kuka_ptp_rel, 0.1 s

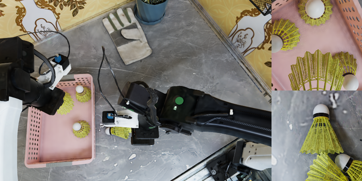R joints 40 91 70 -50 -11 -21, 251 -51 131, 16 35 -93, 90 -44 -1, 82. L joints -22 129 136 -89 6 31, 415 114 176, 9 -13 -99, -81 -58 1, 25. Camera 159 -3 745, 28 -16 -95, -49 -87 0

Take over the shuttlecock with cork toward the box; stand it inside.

R: PTP_REL {A1 0.02, A2 0.22, A3 -0.41, A4 0.68, A5 -0.14, A6 -0.24}
R: GRIP(82.7)
L: PTP_REL {A1 -0.05, A2 -0.28, A3 -1.18, A4 0.83, A5 0.06, A6 -0.10}
L: GRIP(19.6)
